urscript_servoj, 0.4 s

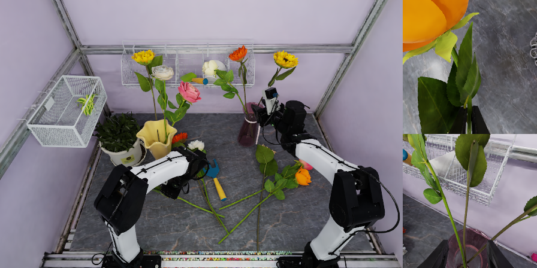R joints 11 99 72 18 -15 -11, 524 -159 279, 89 43 -15, 45 -88 13, 48. L joints -37 102 71 -72 -25 -110, 251 203 79, 8 46 -88, 94 -32 -8, 4. Camera -139 64 889, 64 0 -77, 0 -100 0
servoj([0.1943, 1.7303, 1.2599, 0.3143, -0.2632, -0.1857]) # right
rq_move(118) # right
servoj([-0.6509, 1.7740, 1.2334, -1.2612, -0.4396, -1.9261]) # left
rq_move(243) # left

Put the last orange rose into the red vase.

servoj([0.1490, 1.4711, 1.0431, 0.3228, -0.3043, -0.1851]) # right
rq_move(117) # right
servoj([-0.5850, 1.6559, 1.2980, -1.3452, -0.6459, -1.8307]) # left
rq_move(255) # left
